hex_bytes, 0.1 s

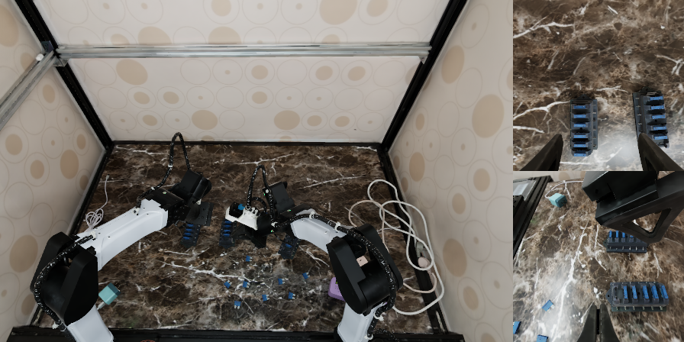R -68 815 400, -83 55 -1, 5 10 99, 4. L -191 812 474, 3 89 46, 99 4 -15, 70. Camera 929, -1 79 62, 100 1 0

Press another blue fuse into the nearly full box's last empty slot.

7F9810822800800800FFF85B81B8687516FF7BF42B
